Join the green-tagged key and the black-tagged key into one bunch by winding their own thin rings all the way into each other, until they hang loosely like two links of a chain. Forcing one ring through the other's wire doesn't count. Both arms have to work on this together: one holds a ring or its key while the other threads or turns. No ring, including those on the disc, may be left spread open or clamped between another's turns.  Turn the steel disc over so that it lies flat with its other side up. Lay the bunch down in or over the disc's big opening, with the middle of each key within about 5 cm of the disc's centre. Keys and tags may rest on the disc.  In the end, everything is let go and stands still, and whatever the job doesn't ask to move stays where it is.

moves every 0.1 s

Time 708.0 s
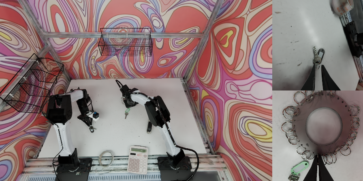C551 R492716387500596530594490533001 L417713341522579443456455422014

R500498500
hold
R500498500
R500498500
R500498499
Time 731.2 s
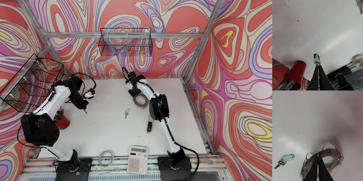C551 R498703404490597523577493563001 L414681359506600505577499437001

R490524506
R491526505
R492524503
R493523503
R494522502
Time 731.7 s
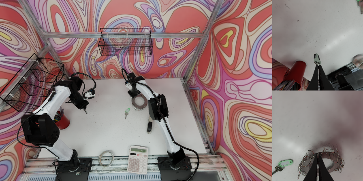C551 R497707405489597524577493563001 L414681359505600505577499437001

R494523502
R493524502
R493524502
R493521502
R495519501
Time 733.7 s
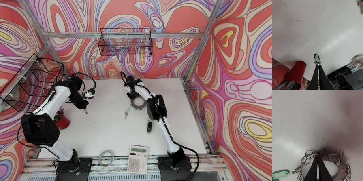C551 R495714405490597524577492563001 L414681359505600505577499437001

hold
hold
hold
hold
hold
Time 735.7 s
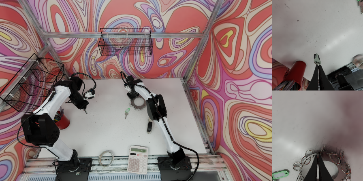C551 R495714405490597524577492563001 L414681359505600505577499437001

hold
hold
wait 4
R500499500501500500517
R500499500501500500517
R500499500501500500513
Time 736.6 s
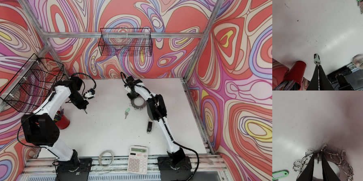C551 R495715405491597523577492563017 L414681359505600504577499437001

R499496503
R499496502
R499496502
R499496502
R499495502
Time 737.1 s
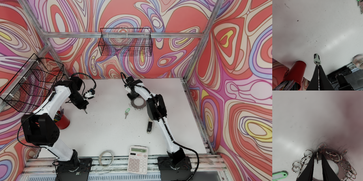C551 R495716405491597523577492563017 L414681359505600504577499437001

R500482498
R501469495
R500460488
R498454482501501502500
R493459472502504508500
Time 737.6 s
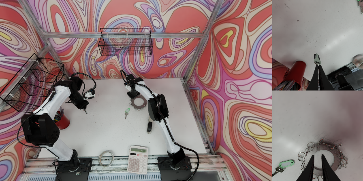C551 R496706402491596525578492562017 L414681359505600504577499437001

R489468463501508514500
R485479459502510518500
R476481466505511522500
R474484479506509521500
R473488481506507516500
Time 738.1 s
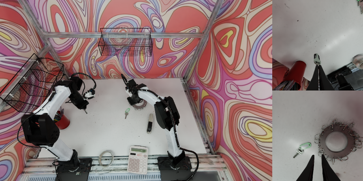C551 R494701383480595525584503554017 L414681359505600504577499437001

R475492481506504512500
R478496477504503508500
R482494486504502507500
R485493492504502506500
R489495494504503505500
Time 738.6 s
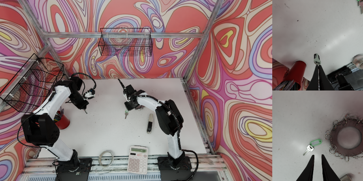C551 R489702373475593527585507553017 L414681359505600504577499437001

R491497491503502504500
R490497491503501503500
R490496494503501503500
R492495497503502503500
R493495497503502503500
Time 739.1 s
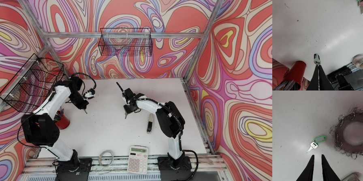C551 R488703368475593527585507553017 L414681359505600504577499437001

R493495497503502503500
R492496497503501503500
R492495498503501503500
R493495501503501503500
R494494503503501503500
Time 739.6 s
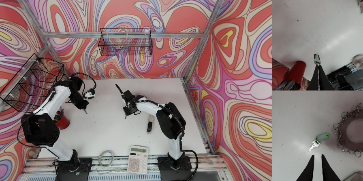C551 R487704365475593527585507553017 L414681359505600504577499437001

R495494505503501503500
R495494505503501503500
R495494504502501503500
R495494504502501502500
R496494504
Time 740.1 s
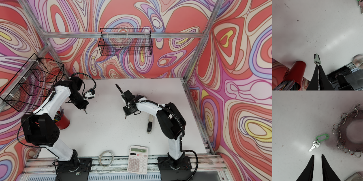C551 R487703366474592528585508552017 L414681359505600504577499437001

R496495503
R496495503
R497495503
R497496503
R498496503
R498497502
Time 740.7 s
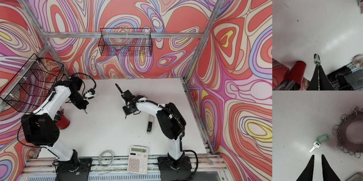C551 R486703366474592529585508552017 L414681359505600504577499437001

R499498501
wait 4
R497509503500496500500
R495517506500493500500
R495518506500492500500
R495525506499492499500
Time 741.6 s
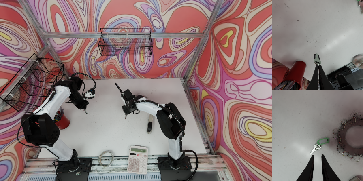C551 R484702368471590532583507555017 L414681359505600504577499437001

R496530505497492499500
R497532504497493499500
R498529504497495499500
R499526504497497499500
R500527503496498498500
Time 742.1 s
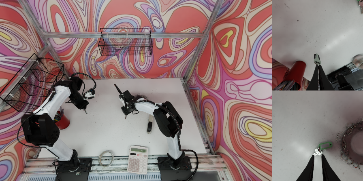C551 R482706369469590531580507560017 L414681359505600504577499437001

R502525502496499498500
R502525502496499498500
R501524502497499499500
R501524502496499499500
R502524501496499498500
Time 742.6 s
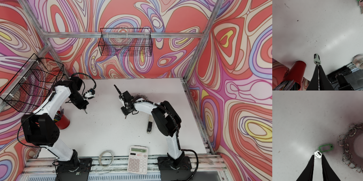C551 R481709370469590530579507560017 L414681359505600504577499437001

R503522500496499498500
R503519500496499498500
R503518500496499499500
R504518500496499498500
R504517499496499498500
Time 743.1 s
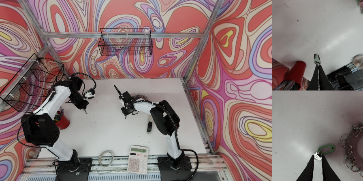C551 R481711370469591529579508561017 L414681359505600504577499437001

R503511499
R501504499
hold
hold
hold
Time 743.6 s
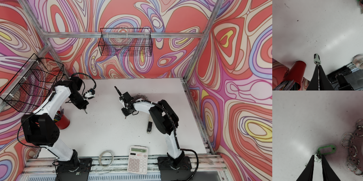C551 R482714370470592527579508561017 L414681359505600504577499437001

hold
R502501500
R503502499
R503502499
R502502498
R501502498
R501502498
R502502498
R501502498
R501502498
R501502498
R502502498
R501501498
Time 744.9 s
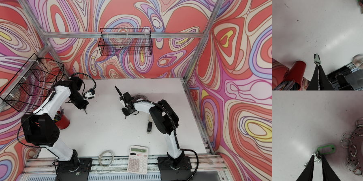C551 R482715370470592526579508561017 L414681359505600504577499437001

hold
hold
hold
R500499500501500501482
R500499500501500501482
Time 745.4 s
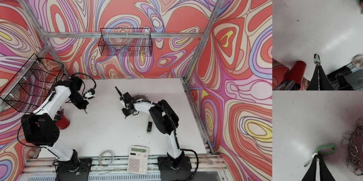C551 R482715370470592527579508561004 L414681359505600504577499437001

R500498500501500500494
R501498499
R501498499
R502499499
R502498499
R502499499
R501498499
R502499499
R502499500
hold
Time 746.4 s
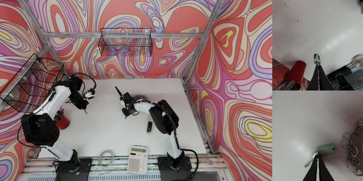C551 R482715370470592527579508561003 L414681359505600504577499437001

hold
hold
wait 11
R500487499
R502474498
R503463498
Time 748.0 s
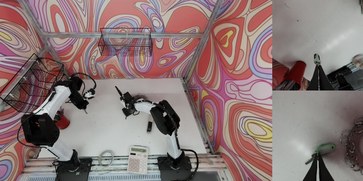C551 R483713369471592526579508561002 L414681359505600504577499437001

R502456500
R499457500
R498463498
R495472495505499502498
R491478495512499505498
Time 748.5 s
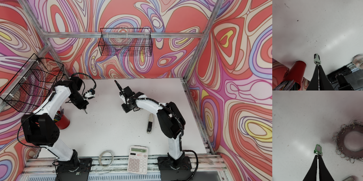C551 R483697369469590530579507561002 L414681359505600504577499437001

R484482493518498507498
R477485495522497509498
R470485501525497511498
R469483506527498512498
R468479508528498513498
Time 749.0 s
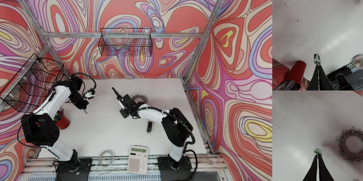C551 R479695363462581544575499566002 L414681359505600504577499437001

R467474508529498514498
R468471509530498515498
R468470508531498516498
R468468507531498516498
R468466506531498517498
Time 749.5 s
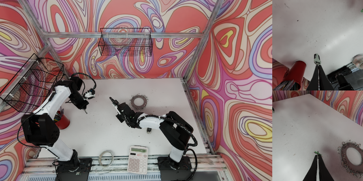C551 R469692361450558564571485569002 L414681359505600504577499437001

R468465506531498517498
R469469504530498517498
R470476503529498516498
R471479500529498515498
R473477499529498515498
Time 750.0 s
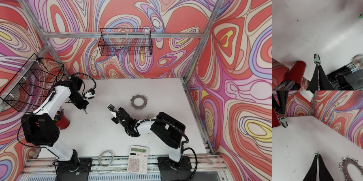C551 R460687361441531574570474567002 L414681359505600504577499437001

R475474499529498516498
R478474499529498514498
R481476500528498510498
R484478501527498503498
R485478503526498498498
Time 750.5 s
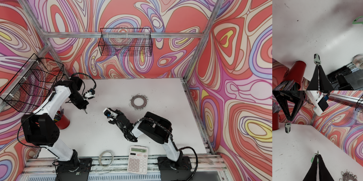C551 R453684361436505577567456559002 L414681359505600504577499437001

R484479504526498495498 L508499505
R485484505525498492498 L516498510498500501500
R486492506524498490498 L523497515
R487495507524498488498 L525494519499499502500
R487496508524498488498 L523493517499497502500
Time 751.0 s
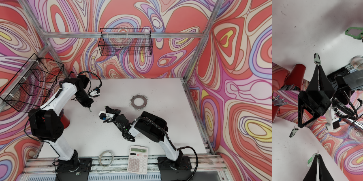C551 R449682363433495574556432546002 L422682363504600502575498434001

R488496509524498488498 L522492517498497502500
R489496508524498488498 L521493515498497502500
R489497507522498489498 L519494513498497502500
R491497505518498492498 L514495508498497502500
R492497504516498494498 L511495507498497502500
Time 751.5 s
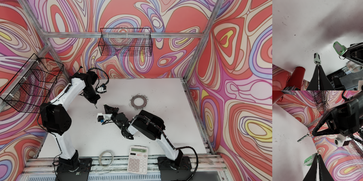C551 R446682365430492571541414530002 L430681369502600500576498434001

R493497504514498496498 L509496506499497502500
R493498504513498497498 L508496506499497502500
R493498504511498498498 L508496505
R494498504510499498498 L507496506
R495498503508499500498 L504496504
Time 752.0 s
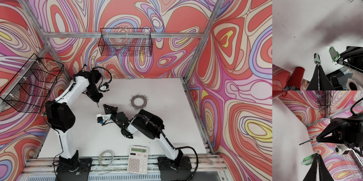C551 R444681366429490569532408520002 L434680372501600498576498435001

R494499505511499498498 L502496502
R492501506514498495498 L500497501
R493502507514498495498 L500497502
R495500504511499497498 L500497503
R496499502507499500498 L500497503
